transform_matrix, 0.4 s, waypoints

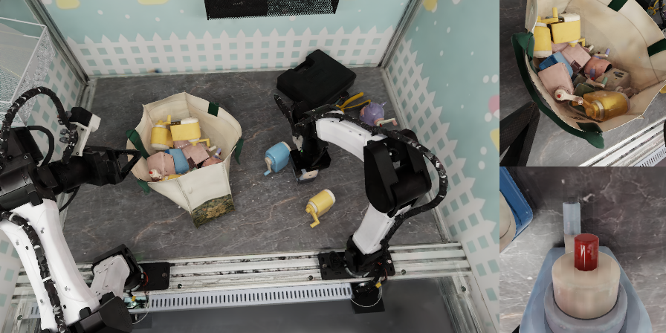R 274 -201 47, -4 -4 -100, 20 -98 3, 56. L 204 257 304, 65 -56 -51, -39 -83 41, 92. Camera -158 1 873, 49 -3 -87, -6 -100 0
right matrix: 0.979 0.202 -0.038 0.274 0.200 -0.979 -0.043 -0.201 -0.046 0.035 -0.998 0.047; gripper: 0.056
left matrix: 0.656 -0.385 0.650 0.204 0.069 -0.826 -0.559 0.257 0.752 0.412 -0.515 0.304; gripper: 0.092

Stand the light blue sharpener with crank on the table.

right matrix: 0.978 0.210 -0.015 0.277 0.209 -0.977 -0.037 -0.198 -0.022 0.033 -0.999 0.045; gripper: 0.077
left matrix: 0.655 -0.385 0.650 0.204 0.069 -0.826 -0.560 0.257 0.752 0.412 -0.514 0.304
